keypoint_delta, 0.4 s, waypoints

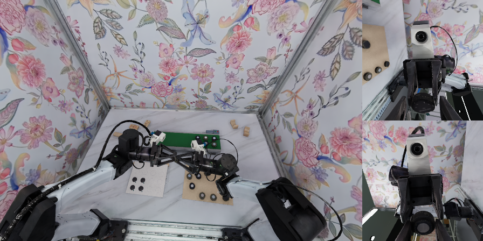R -12 571 282, -98 -13 17, -14 99 -4, 30. L -38 566 292, 99 17 -2, 17 -99 0, 43. Camera 809, -1 76 65, 100 1 0

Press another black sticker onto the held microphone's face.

R502499501499509505502487507 L494498498502496498500505499
